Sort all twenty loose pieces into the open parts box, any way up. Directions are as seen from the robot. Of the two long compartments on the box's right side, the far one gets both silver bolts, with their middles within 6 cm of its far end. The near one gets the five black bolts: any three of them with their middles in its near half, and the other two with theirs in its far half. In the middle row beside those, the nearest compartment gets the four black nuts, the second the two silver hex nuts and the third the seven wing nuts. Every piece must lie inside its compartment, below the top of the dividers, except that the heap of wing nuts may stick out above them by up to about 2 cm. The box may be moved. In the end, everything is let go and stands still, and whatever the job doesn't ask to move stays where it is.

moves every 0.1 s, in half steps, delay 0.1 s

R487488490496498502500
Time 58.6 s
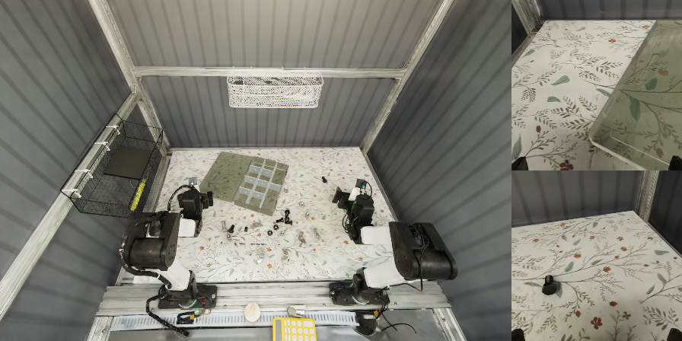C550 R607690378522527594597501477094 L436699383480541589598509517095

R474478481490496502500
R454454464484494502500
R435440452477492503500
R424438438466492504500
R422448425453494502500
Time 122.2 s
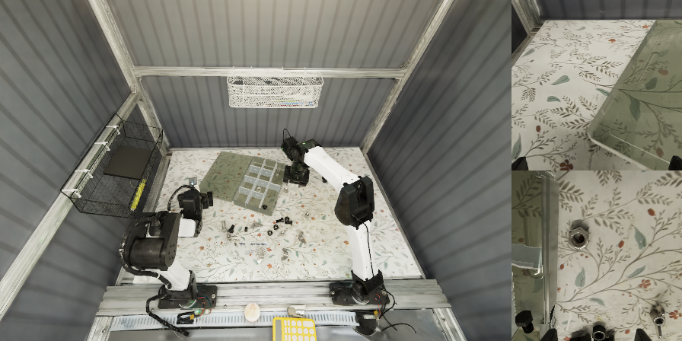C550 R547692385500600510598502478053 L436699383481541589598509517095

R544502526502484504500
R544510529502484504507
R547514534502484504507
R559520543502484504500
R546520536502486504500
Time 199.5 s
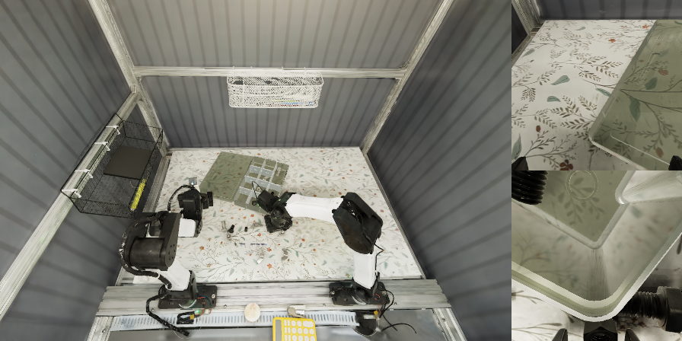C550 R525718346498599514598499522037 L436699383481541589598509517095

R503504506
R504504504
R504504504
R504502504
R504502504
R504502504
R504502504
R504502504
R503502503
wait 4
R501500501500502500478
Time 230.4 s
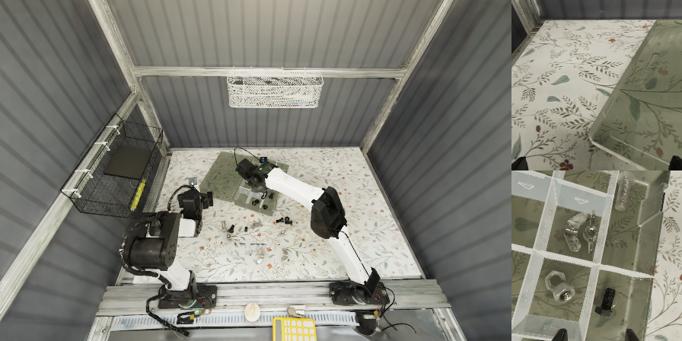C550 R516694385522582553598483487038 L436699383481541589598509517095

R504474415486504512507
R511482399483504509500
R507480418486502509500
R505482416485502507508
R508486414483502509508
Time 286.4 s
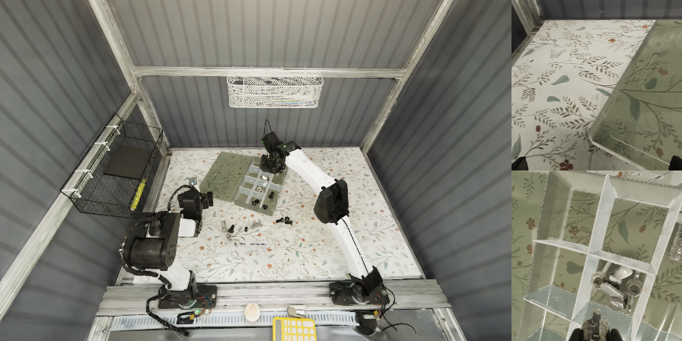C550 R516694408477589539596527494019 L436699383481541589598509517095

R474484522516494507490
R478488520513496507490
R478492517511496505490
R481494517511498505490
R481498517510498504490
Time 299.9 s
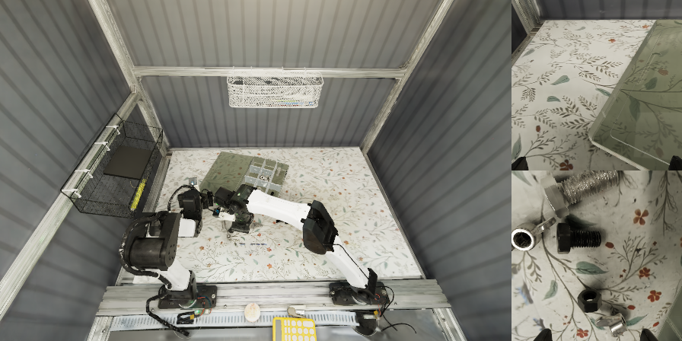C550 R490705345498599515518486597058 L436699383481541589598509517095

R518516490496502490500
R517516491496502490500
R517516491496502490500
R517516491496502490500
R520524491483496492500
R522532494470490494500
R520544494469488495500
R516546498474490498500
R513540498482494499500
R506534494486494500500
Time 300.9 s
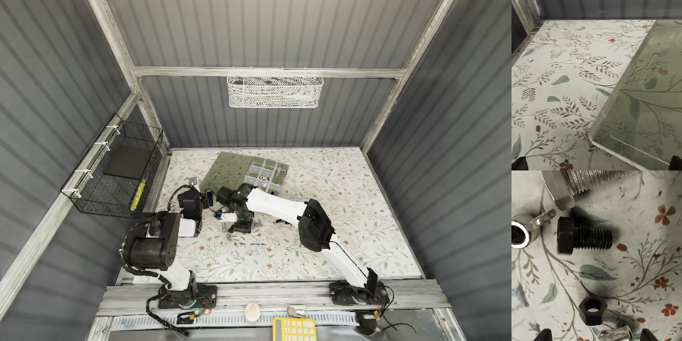C550 R492710345499600505513495599058 L436699383481541589598509517095

R506534494486496500500
R507536493489498497500
R508536491493500496500
R510536493494502494500
R510534493497502494500
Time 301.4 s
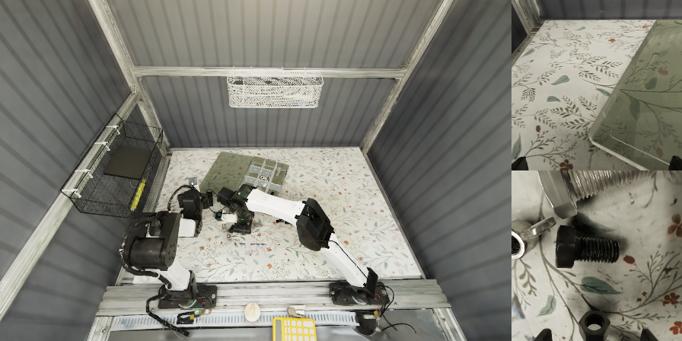C550 R491714344498600502512498599058 L436699383481541589598509517095

R508530497497504494500
R510524496496502496500
R510518496496502496500
R511516494496502496500
R511514494496502496500
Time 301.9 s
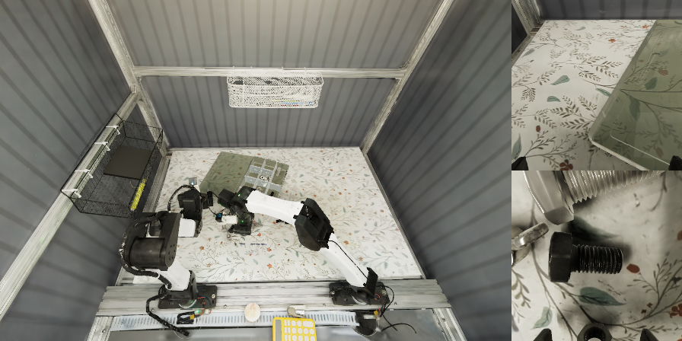C550 R491716344498600502512498599058 L436699383481541589598509517095

R511512494496502496500
R510510496496502496500
R510510496496502496500
R511510494496502496500
R511510494496502496500
R511510494496502496500
R511508494496502496500
R511508494494502494500
R510508496496502496500
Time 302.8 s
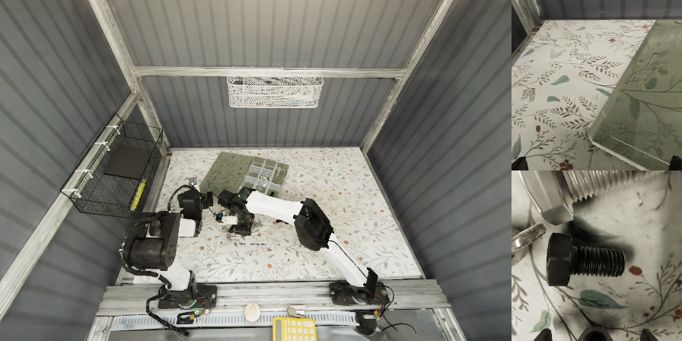C550 R491717344498600502512498599058 L436699383481541589598509517095

R510506496496502496500
R510506496496502496500
R510506496496502496500
R510506496496502496500
R510506496496502496500
R510506496496502496500
R508506497
R506506497
R503504500
hold
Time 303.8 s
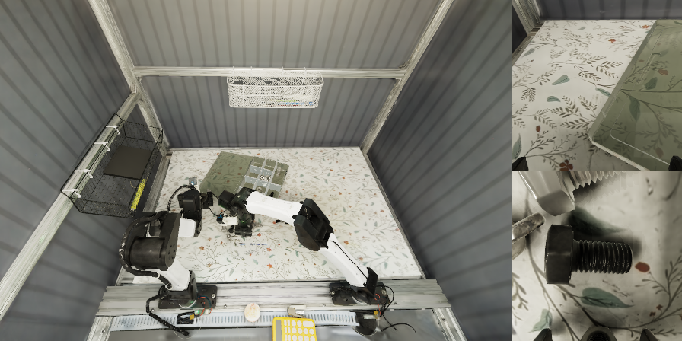C550 R492718344500600501513499599058 L436699383481541589598509517095

hold
hold
R499498501500500500461
R499498501500500500461
R497498500500500500479
R496496502
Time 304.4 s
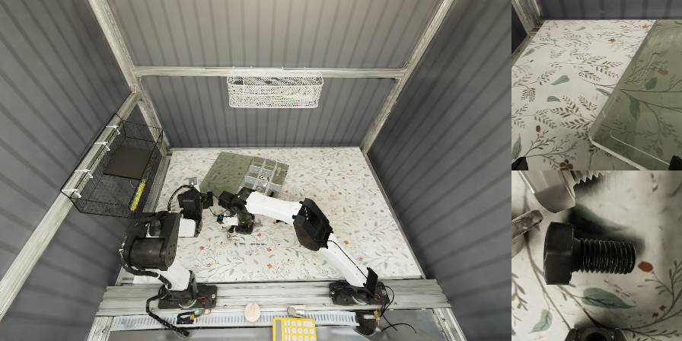C550 R493719343501600501513499599023 L436699383481541589598509517095

R497496503
R497496503
R497452503503502506477
R497408503506502508490
R503376520509508511490
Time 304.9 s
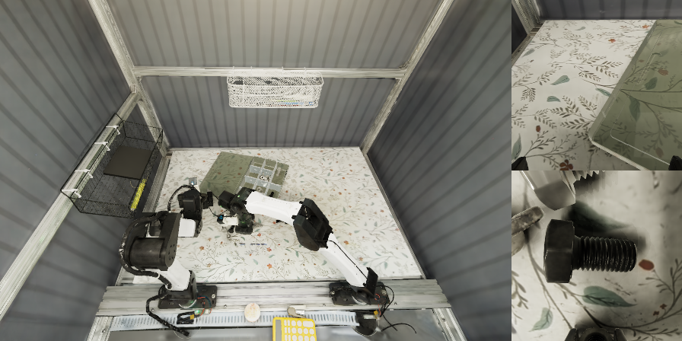C550 R493718343501600500513500599023 L436699383481541589598509517095

R506354537513514515490
R514370561513514515490
R524396579510512513490
R526430566509508508490
R518458567507506510490
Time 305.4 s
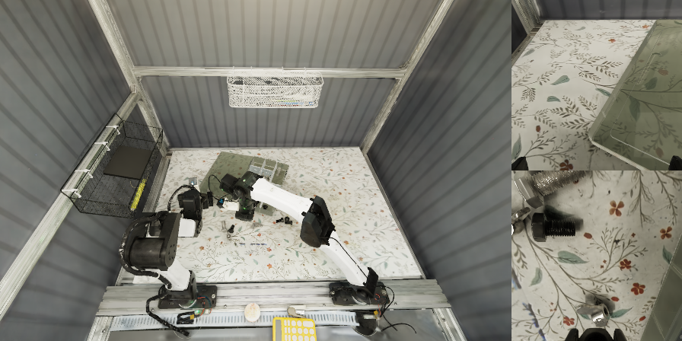C550 R493700353494600505521496598023 L436699383481541589598509517095

R511486566509504511490
R496486579512502520490
R489486561512500520490
R492490575515502519490
R493498582515504519490
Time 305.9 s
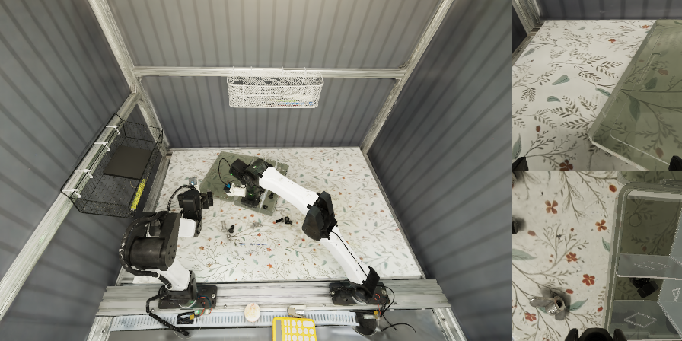C550 R498697365489599509527494596023 L436699383481541589598509517095

R493500577515504517490
R493512568510508515490
R490520557507514513490
R487508534507510513490
R486496520509506514490
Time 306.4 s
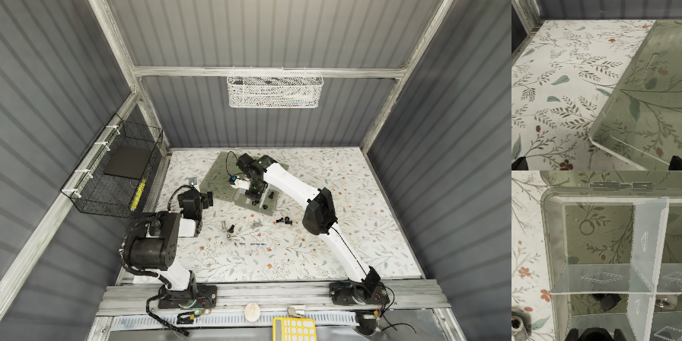C550 R500702376486598513534492594023 L436699383481541589598509517095

R487502510507502510490
R487498507509502508490
R481480515513500512490
R482480516512500511490
R485476516512500511490
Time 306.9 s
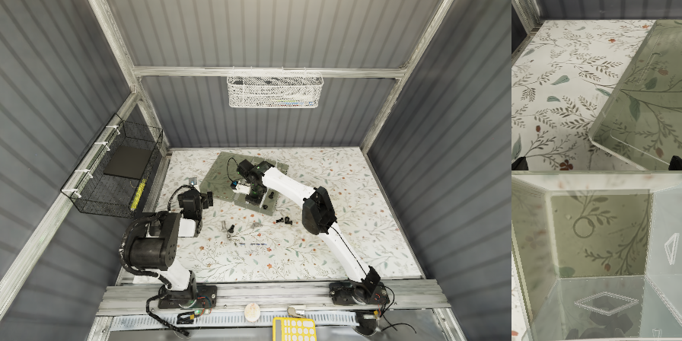C550 R501712375489599510535494593023 L436699383481541589598509517095

R483472517513500510490
R486478514511500508490
R488480513511500508490
R487484510510500507490
R487482510509500505490
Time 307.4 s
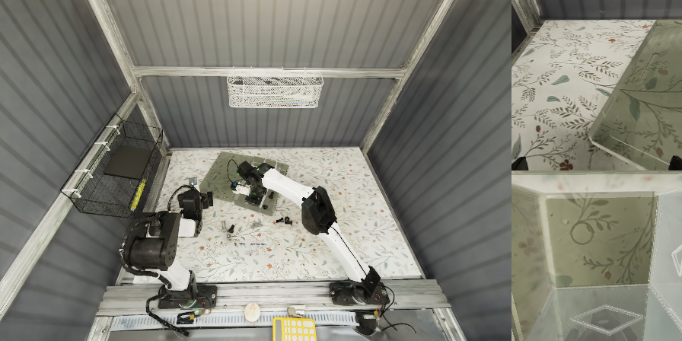C550 R501714375489599511535494593023 L436699383481541589598509517095

R486474512510500507490
R486474512510500507490
R486474512510500507490
R486474512510500507490
R486474512510500507490
R487476510510500507490
R489476509509498505490
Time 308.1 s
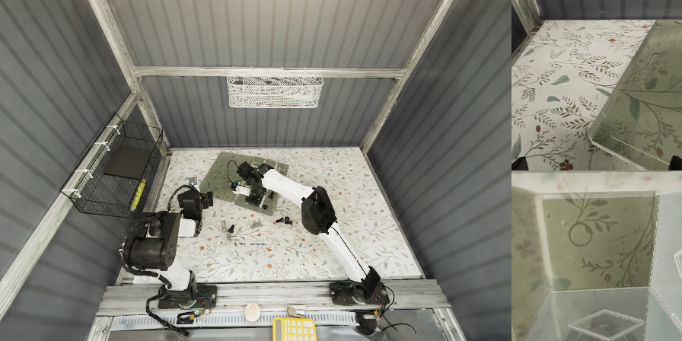C550 R501714376488599512536493593023 L436699383481541589598509517095

R493478504504498504490
R494478500
R494478500
R494478500
R494478500
R494478500
R494478500
R494478500
R494478500
R494478500
R494478500
R496480502
R497484500
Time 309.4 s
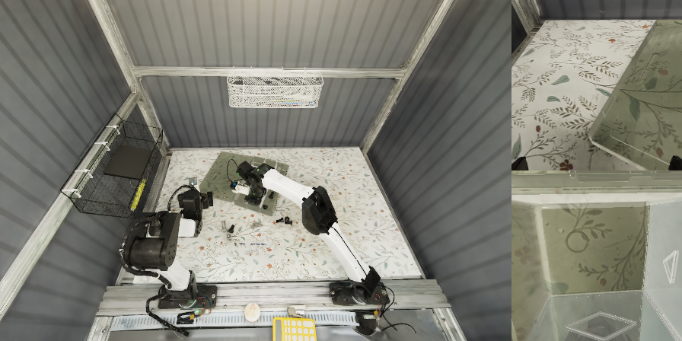C550 R500713377487598514536492593023 L436699383481541589598509517095

R500494500
hold
R501504499
R501504499
R501504499
R501504499
R501504499
R501504499500500500514
R501504499500500500509
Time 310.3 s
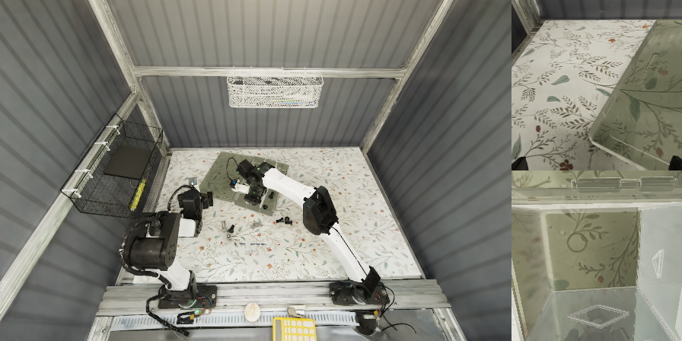C550 R499711377486598515536491593023 L436699383481541589598509517095

R501506499500500500508
R501508499
R501510499
R503512497
R503514497
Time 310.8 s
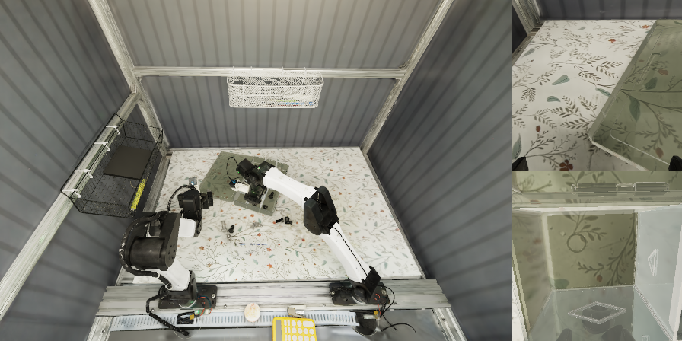C550 R499710377485598515536491593032 L436699383481541589598509517095

R507484493500492494500
R511454488501484490500
R525420474504474484500
R540406458508468480500
R561430439509466476495
R569448431512466476495
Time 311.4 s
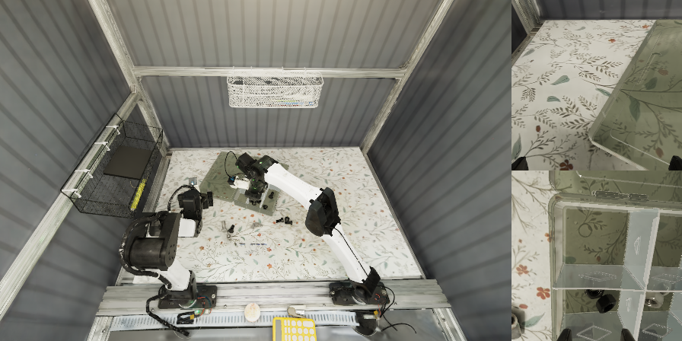C550 R501696374486597518525485596031 L436699383481541589598509517095

R555476451509474481500
R546500461511476483500
R547522462508476483500
R558534451507476479500
R558536448508474480500
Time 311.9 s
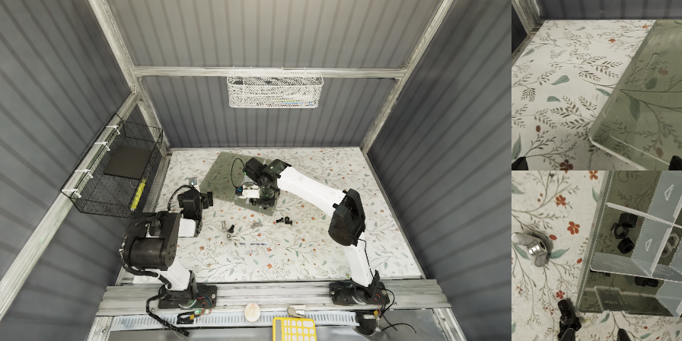C550 R513689361494598521506480598028 L436699383481541589598509517095

R553536454511474483500
R549540461511476483500
R542554476509470479500
R535562489508466477500
R525558499507470479500
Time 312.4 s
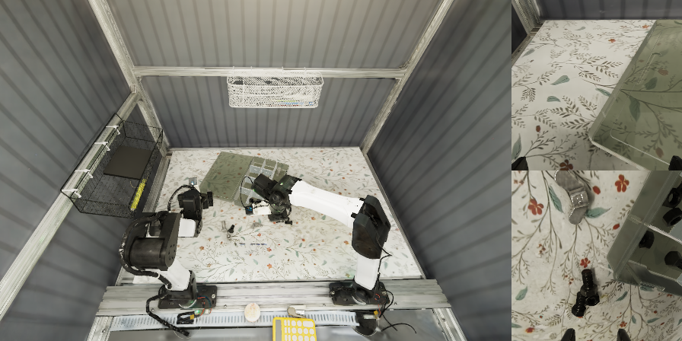C550 R523693350499597524487476596028 L436699383481541589598509517095

R517556505505480483500
R509550508504490487500
R509552505501496490500
R510554504500500489500
R513558501497500486500
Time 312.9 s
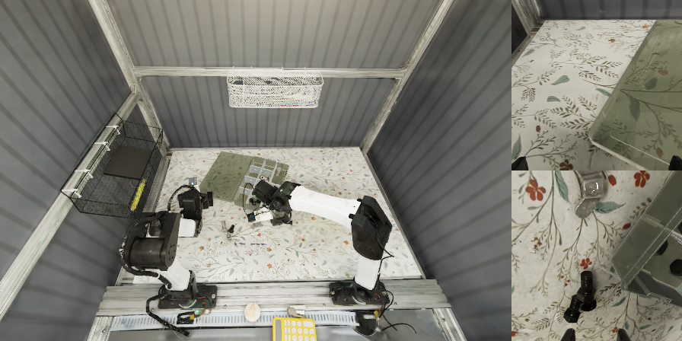C550 R524698350501596528477473594028 L436699383481541589598509517095

R514560500497502486500
R516564498494502486500
R517570497493502485500
R517568497493502485500
R517562497493502485500
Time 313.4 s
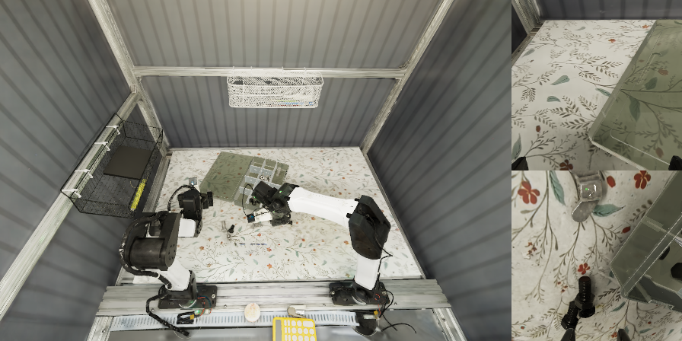C550 R524700351501596529477472593028 L436699383481541589598509517095

R518556495494502486500
R518550495494502486500
R518548495494502486500
R518548495494502486500
R518548495494502486500
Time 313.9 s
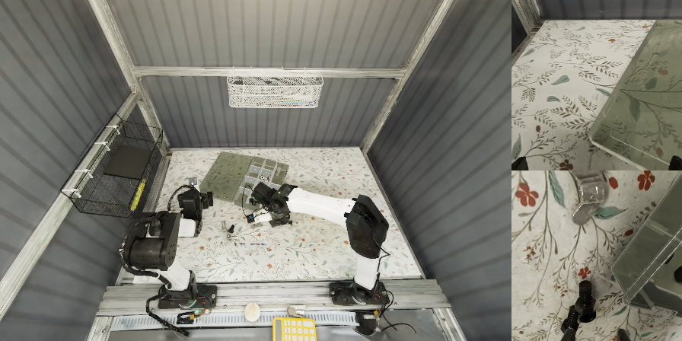C550 R524701351502596529477473593028 L436699383481541589598509517095

R518548495494502486500
R518548495494502486500
R518548495494502486500
R517542494495502487500
R513526495497502492500
R506508500
hold
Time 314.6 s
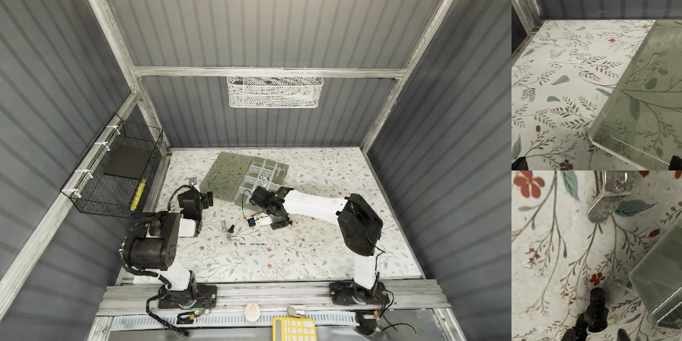C550 R526707351508596526476476594028 L436699383481541589598509517095

hold
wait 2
R506508503501504487494
R509516505501508476494
R514526511502510474500
R517526514502508480500
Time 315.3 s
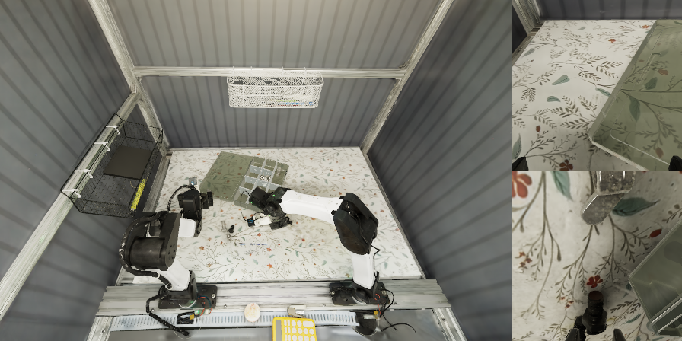C550 R526710352513595527476477594022 L436699383481541589598509517095

R523520514504508487500
R520514517503506491500
R519514515501506493500
R514512511501504496500
R509512508
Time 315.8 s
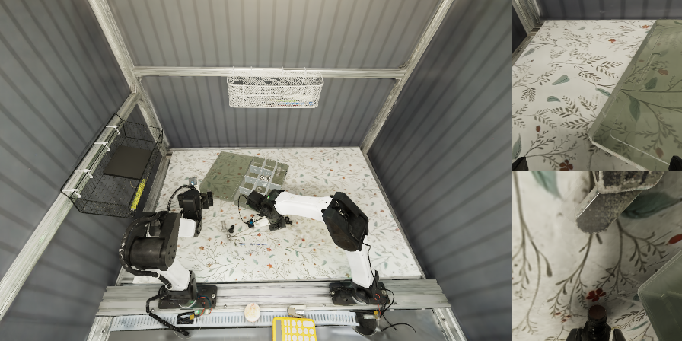C550 R528714353521594527477477595022 L436699383481541589598509517095

R506514506
R504518501500500497500
R504522498
R504520498
R506512503
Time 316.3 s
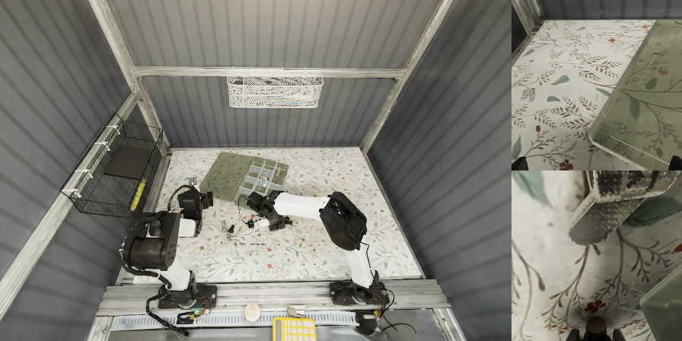C550 R528716353521594528478477595022 L436699383481541589598509517095

R506508503
R507504501
R507504501
R508504500
R507504501
R508504500
R508504500
R507504501
R508504500
R507504501
R507504501
R507504501
R507504501
R508504500
R507504501
R506502500
R506502500
R506502500
R506502500
R504502498
R504502498
R504502498
R504500498
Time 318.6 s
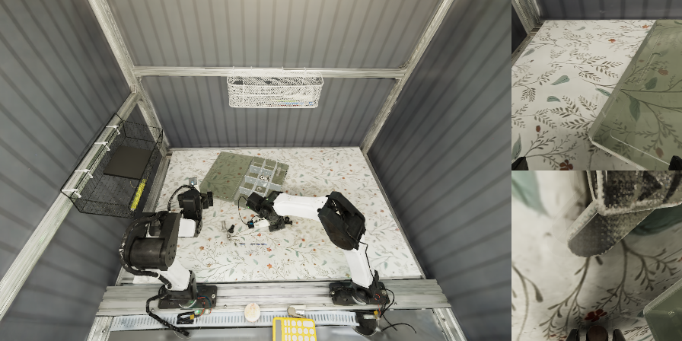C550 R528717354522594528478477595022 L436699383481541589598509517095

R504500498
R503500497500498500487
R503500497500498500487
R501500499500498500494
R501500499500500500495
R501500499500500500495
